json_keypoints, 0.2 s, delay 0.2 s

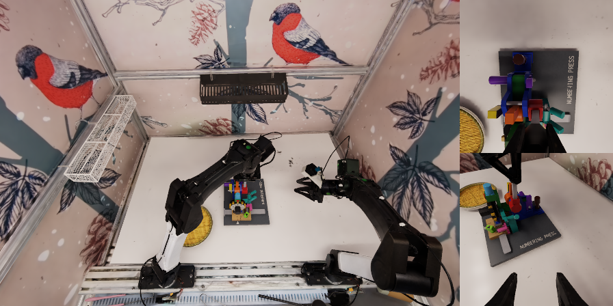R 282 -209 181, 37 77 -52, 90 -44 -1, 37. L 329 2 180, 28 0 -96, -1 -100 -1, 21. Camera -119 63 883, 64 0 -77, -2 -100 -1
{"right": {"points": [237.4, -301.7, 243.3, 256.2, -196.8, 181.3, 307.1, -221.5, 180.8]}, "left": {"points": [294.4, 1.3, 295.4, 328.4, -18.9, 180.2, 328.8, 22.1, 180.4]}}

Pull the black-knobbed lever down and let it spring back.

{"right": {"points": [237.5, -301.8, 243.2, 256.5, -196.9, 181.4, 306.7, -221.2, 180.9]}, "left": {"points": [258.9, 4.7, 286.5, 265.3, -11.2, 166.2, 266.1, 26.1, 167.1]}}
